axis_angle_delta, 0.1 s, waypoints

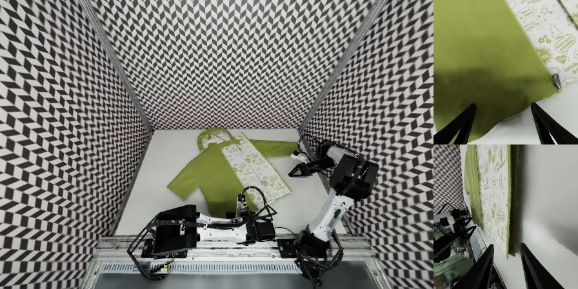R 325 -344 71, -7 76 -64, 28 -60 -75, 43. L 130 -34 42, 57 1 -82, 0 -100 0, 86. Camera -41 65 797, 63 1 -78, 0 -100 -1

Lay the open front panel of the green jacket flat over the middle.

right position: -0.5 0.0 -0.1; rotation: -0.59 0.68 0.44 1.1; gripper: 4.2
left position: 0.0 0.3 -0.1; rotation: 0.40 0.79 -0.47 0.3; gripper: 8.5
